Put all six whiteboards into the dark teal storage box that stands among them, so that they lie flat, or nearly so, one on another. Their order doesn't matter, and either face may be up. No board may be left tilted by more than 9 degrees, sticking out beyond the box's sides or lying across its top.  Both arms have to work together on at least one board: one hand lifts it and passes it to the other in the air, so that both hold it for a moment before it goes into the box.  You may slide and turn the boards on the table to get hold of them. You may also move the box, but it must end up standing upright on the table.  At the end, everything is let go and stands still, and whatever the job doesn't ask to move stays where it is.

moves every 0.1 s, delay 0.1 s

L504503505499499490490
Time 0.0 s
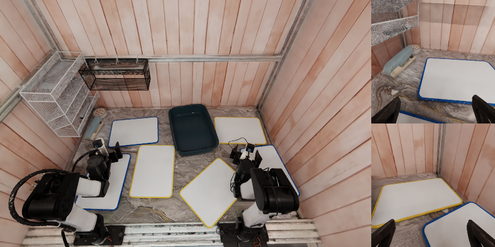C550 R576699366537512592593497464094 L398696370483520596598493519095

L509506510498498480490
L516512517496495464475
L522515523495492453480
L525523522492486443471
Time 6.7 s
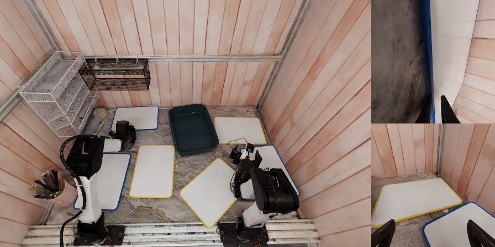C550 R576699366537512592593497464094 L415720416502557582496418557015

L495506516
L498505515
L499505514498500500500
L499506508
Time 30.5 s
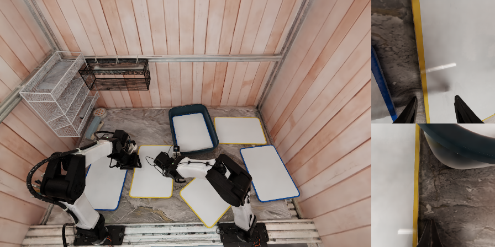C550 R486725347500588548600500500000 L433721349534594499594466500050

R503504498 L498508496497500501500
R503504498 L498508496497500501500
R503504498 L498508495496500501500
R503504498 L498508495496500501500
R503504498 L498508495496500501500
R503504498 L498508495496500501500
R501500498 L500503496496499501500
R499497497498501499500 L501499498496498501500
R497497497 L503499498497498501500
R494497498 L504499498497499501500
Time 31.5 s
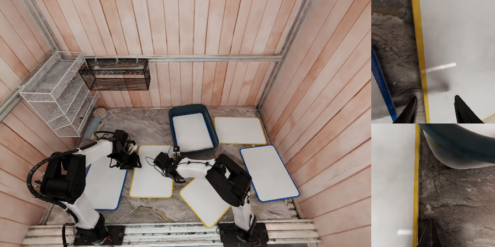C550 R486725347500588548600500500000 L433721349534594499594466500050

R491498498 L505499498498499501500
R489499498 L506499499
R488501498 L507500499
R488503498 L509500499
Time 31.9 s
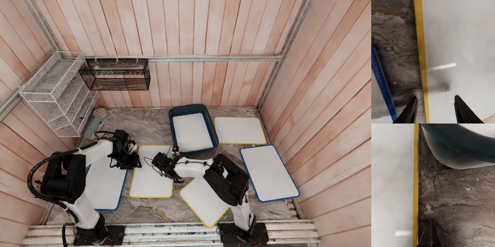C550 R486725347504588548600497498000 L433721350534594499594466501050

R487504498499499503500 L510501499
R486505498498499504500 L511503499
R485505498498499505500 L511503499
R485505498497499505500 L512503499
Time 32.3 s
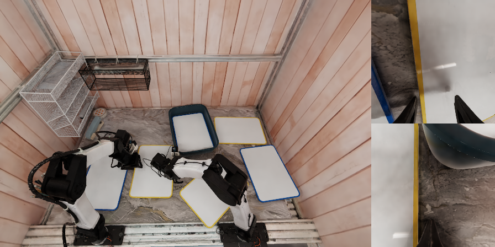C550 R486725347506587549600494498000 L434721349533594498594467502050

R485505498497498505500 L511503498
R485505498497498505500 L510503498
R486505498497498505500 L509503498
R487505498497498505500 L508503498
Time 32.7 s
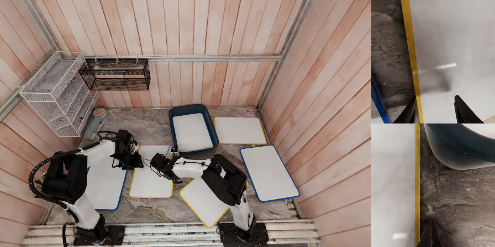C550 R485725348506587550600494497000 L436721349532595498595468502050

R487505498497498505500 L508503498
R487505498497498505500 L508503498
R487505498497498505500 L507503498
R487505498497498505500 L507503498
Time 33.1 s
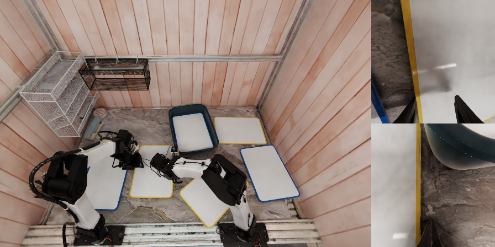C550 R485725348506587550600494497000 L436721349532595498595468503050

R487505498497498505500 L507503498
R487505498497498505500 L506503498
R487505498497498505500 L505503498
R487505498497498505500 L505503498
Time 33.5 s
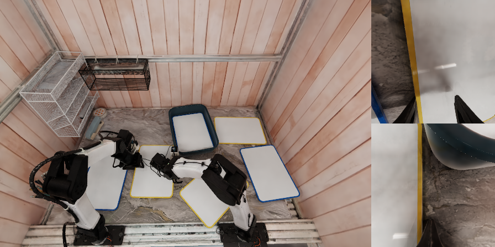C550 R485725348506587550600494497000 L436721349532595498595468503050

R487505498497498505500 L504503498
R487505497497498505500 L504503498
R487505498497498505500 L504503498
R487505498497498505500 L504503498
R487505498497498505500 L503503498
R487505498497498505500 L504503498
R487505498497498505500 L504503498
R487505498497498505500 L503503498
R487505498497498505500 L503503498
R491505498497498505500 L506501497498501499500
R496506497497498505500 L508499496
R497506497497498505500 L514495496498501496500
R497506497497498505500 L518490497498501493500
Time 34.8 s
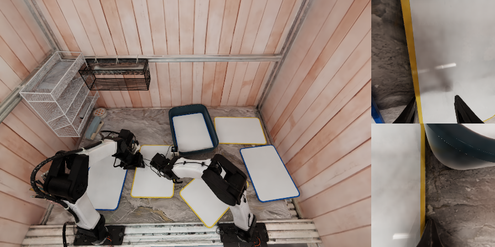C550 R485725348506586550600495497000 L438721349532595498595468502050

R499506496496498504500 L518486497498500486500
R501506496496498504500 L521482498499500478500
R503506496495498503500 L522479498499501471500
R505506496495498503500 L523476497499501466500
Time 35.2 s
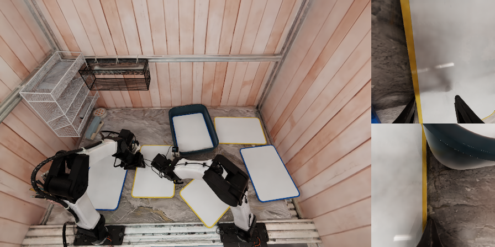C550 R486725348504586551600497497000 L438721349536593497593464504050

R507505496495498502500 L524474498501502464500
R509505495495498502500 L524473498502503464500
R509504495494497501500 L523471502504503463500
R509504495494497501500 L521470505507503462500
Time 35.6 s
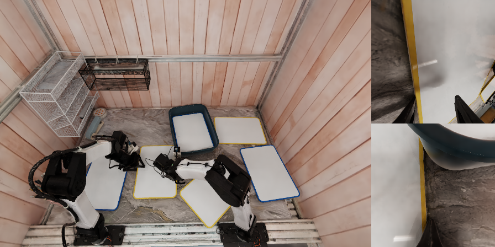C550 R487725348503586552600498497000 L439719348553584495584447509051

R506504495494497501500 L521471507508502462495
R504504494494498501500 L522473506508502463495
R502504494494498501500 L523473504506502466487
R499504493495497501500 L524472500505502469489
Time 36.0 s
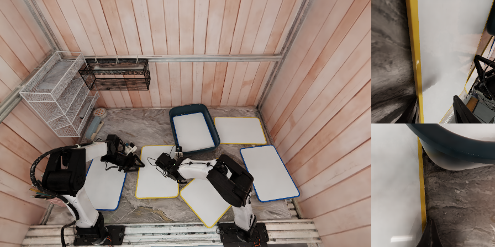C550 R489725348504586551600498497000 L440718348574567495567427510044

R497505493495497502500 L521466502506502473477
R496505493495497502500 L513462505508502478482
R497505494495497502500 L510461506508501480472
R497505494494498502500 L507462505506500480481
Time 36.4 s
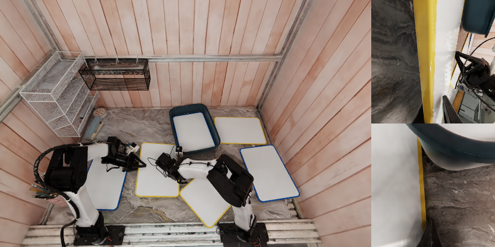C550 R490725348504586551600497497000 L446713348587549496549413506016

R501498494494498503500 L504469505504499487489
R504491494494497503500 L498485503502499499495
R504481493494497503500 L494479503501499500495
R503471493495497503500 L489472503501499501495
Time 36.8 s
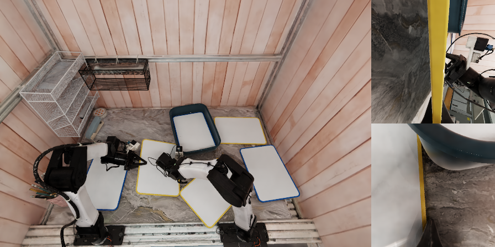C550 R490725348504586550600497497000 L448706349593536496536407504006

R502455494497497502500 L484459493497499501496
R500440499499498503500 L481448483492499499496
R515430504503498505500 L478433483496499498496
R534428505506498507500 L479423487501499497496
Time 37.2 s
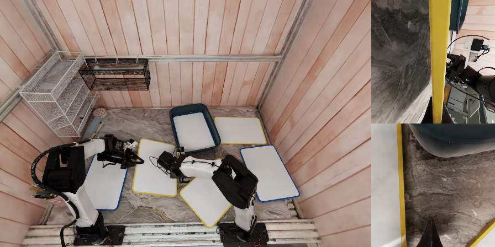C550 R493720344506590543600494499000 L445701348592538494539408510006

R560435502506498506500 L489415503510499498496
R572444499505497504500 L499413515515499498496
R574451498504496503500 L515428526515498498496
R571453497505494502500 L526444532512496498496
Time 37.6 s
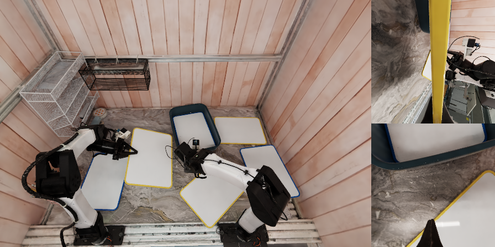C550 R513705344504590544600497496000 L441682352592539498540408502006

R571455496505493502500 L536462533507494497496
R571456495505492502500 L536468538506492496496
R568459494505491502500 L536470546507490496496
R564463494505490501500 L536472551507489496496
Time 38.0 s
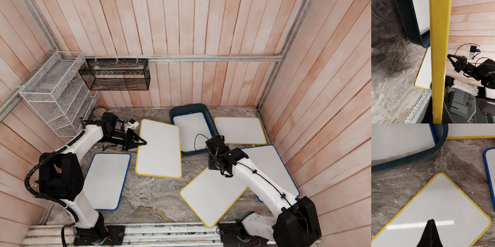C550 R539695343504589545600499493000 L453677360592540500540409502006

R549470494505488501500 L543477560506489496496
R536474495505487501500 L548482568504489496496
R515477498506487501500 L550486574503489497496
R502477502508489501500 L549486575503488497496
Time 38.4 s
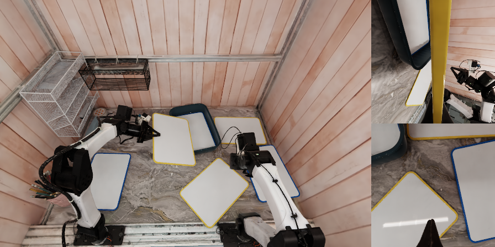C550 R558692340504591542600499493000 L469680375591541504540409509006

R495476505510491501500 L545484574505489497496
R496475507511494501500 L542482572506490496496
R497475507511496501500 L532482561507493495496
R498475507511497501500 L523482550508495495496
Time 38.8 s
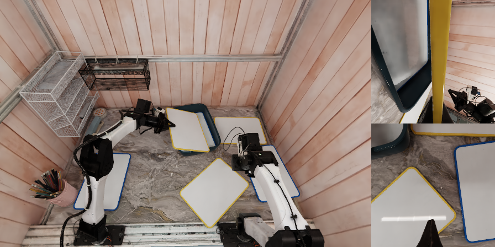C550 R558692339500591541600500500000 L485686395590542509540410516006

R499477507510498501500 L510478531509497496496
R499483507507499500500 L502474520509497497496
R500491506504500500500 L498469511509498497496
R500498504 L498467510510499497496
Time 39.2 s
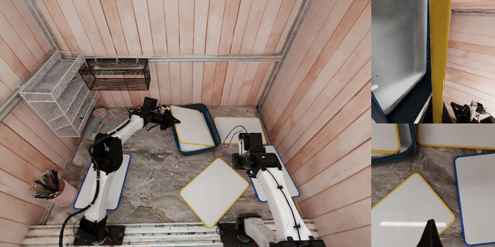C550 R558686340499588548600500502000 L490690403590542510539410519006

R501499503 L498466509511499497496
R500500503 L498466509511499497496
R501500502 L498470508510499497496
L498472507509499497496
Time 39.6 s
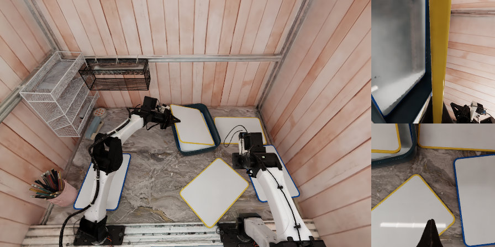C550 R558686340499587549600500502000 L490688404590541512539410518006

L498475505508500497496
L499478502506500498496
L499482500504500498496
L499486500503500499496
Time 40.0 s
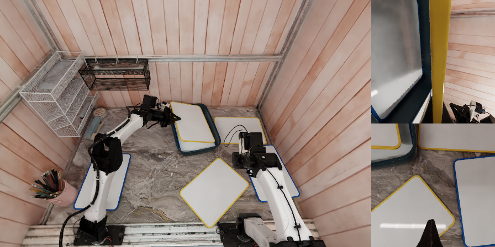C550 R558686341499587550600500502000 L490685405591539514537408513006

L499493500
hold
L499506500
L499506499
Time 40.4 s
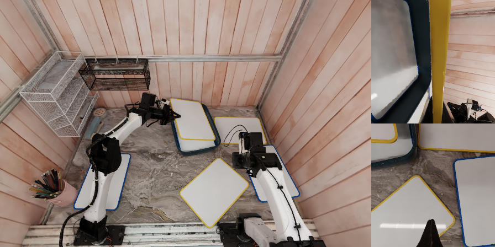C550 R558686341499587550600500502000 L490680405592537515536407510006

L499506499
L499506499
L499506500
L499506499
L499506499
L499506499
L499506499
L502510504498501500496
L504514509499502500496
L506532509
L508552507
L509565504497502500496
L511569503497502500496
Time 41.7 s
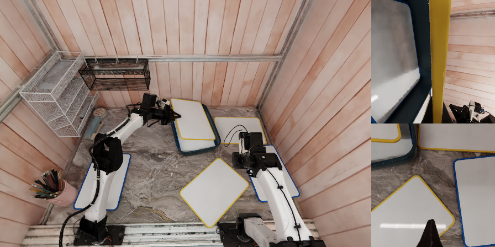C550 R558686341499587550600500502000 L491685407592537515536407509006

L512556503
L511540502
L508521501501501503518
L506511499500501506518
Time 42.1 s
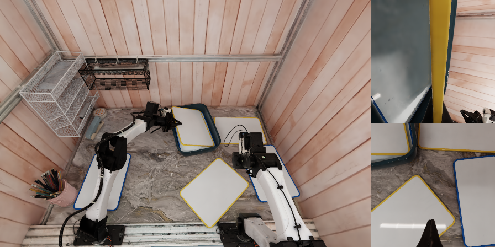C550 R558686341499587550600500502000 L491700408591539514537408512007

L503512498501494518528
L499516497502486529514
L496520494503479535514
L493512493507477536507
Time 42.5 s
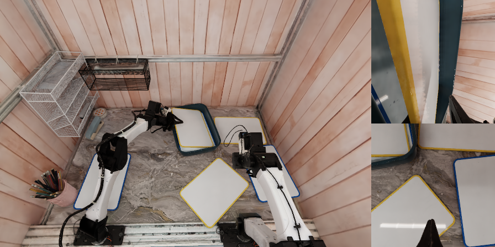C550 R558686341499587550600500502000 L492702409584550520549414512037

L489507494511476535507
L484508498513476534500
L478509501509481528500
L475507502505487522500
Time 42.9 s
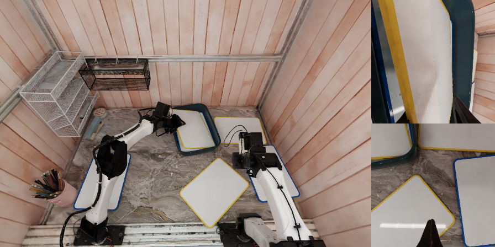C550 R558686341499587549600500502000 L493701406561568540569429515045

L471490500502492515500
L470472497501494510500
L476470498501496507500
L484474501502497505500
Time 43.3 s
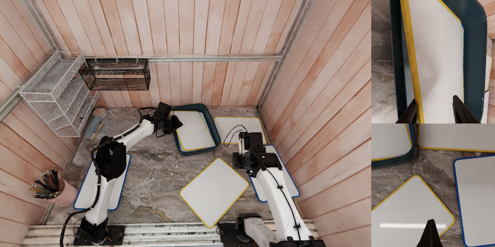C550 R558686341499587549600500502000 L489702405551575543576438518045

L491486501502498504500
L493503498499498505500
L493511496497498506500
L493511496497498506500
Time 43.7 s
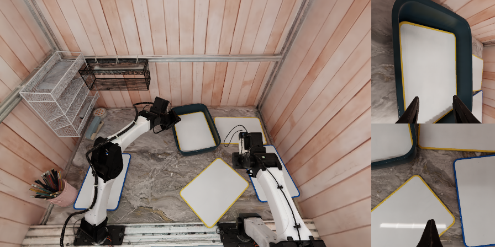C550 R558686341499587549600500502000 L486692406551572547576437516045

L494509497498498505500
L497506499499499503500
L499504500
L500503500
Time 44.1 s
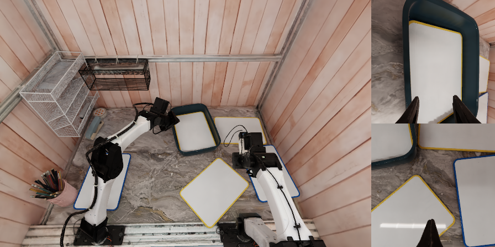C550 R558686341499587549600500502000 L484694405547575546578440518045

L501502500
L501502500
hold
L501502500
L501502500
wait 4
R485503498 L488503494
R471505496499500500500 L475504488
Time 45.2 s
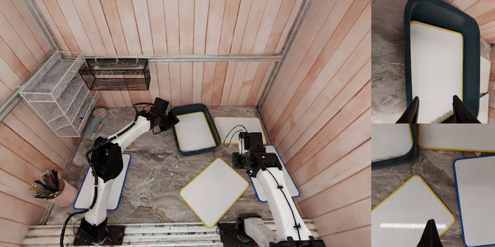C550 R557686341499587549600500502000 L484694405546576547578441518045

R449511492495500500500 L454505477497494501507
R439514491492503500500 L438493475497488501506
R432518489489506499500 L429485474498482502508
R431515489488510499500 L426486473497478502505
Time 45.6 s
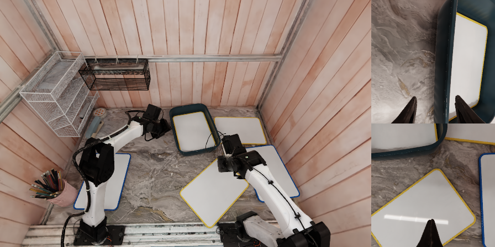C550 R539692337495591541599501510000 L470701396540581542580446528052

R429511491490511499500 L423495470494475504508
R428512492490512499500 L421504468491474505505
R428515490489511499500 L419509465489473506506
R427517489488510499500 L418512461487472507500
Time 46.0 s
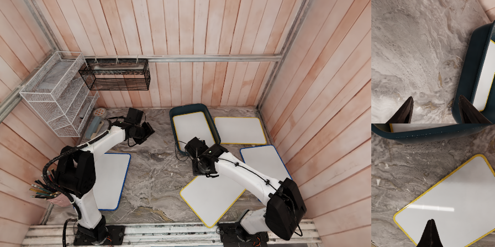C550 R514698333498596527600500508000 L446700387527585545573451548061

R426518487487509500500 L418512458486472507507
R424520484485507500500 L418513456486472507505
R428523482484506500500 L418514454485471508507
R432525481483505500500 L418516452484471508500
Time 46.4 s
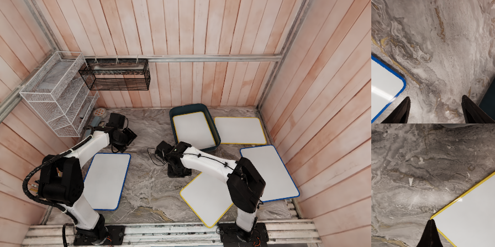C550 R488706331499599515600500502000 L420703377510591540559462571069

R449525482486504499500 L419516452484471508507
R463523483489503499500 L420517450483472508500
R484514485492502498500 L421518449483472508506
R494504489495501498500 L423519448483472508500
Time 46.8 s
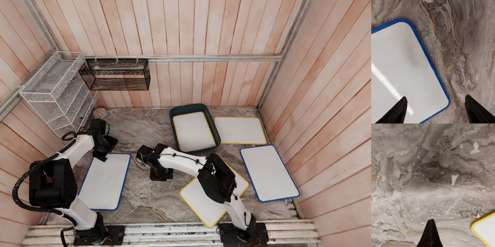C550 R470715328498600503600502498000 L394708366494596528537476590078

R499498492497500498500 L427522449482472508500
R499497494 L432526450481473507500
R500498494 L447530458483479505500
R500498494 L460529465487485504500
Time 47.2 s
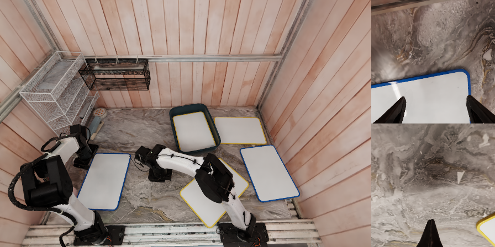C550 R469716327498600501600502497000 L373712356482597515514488598080

R501499495 L478519477491492503500
R501501496 L490514484494496502500
R502501498 L497512489495498501500
L499514489495498501500
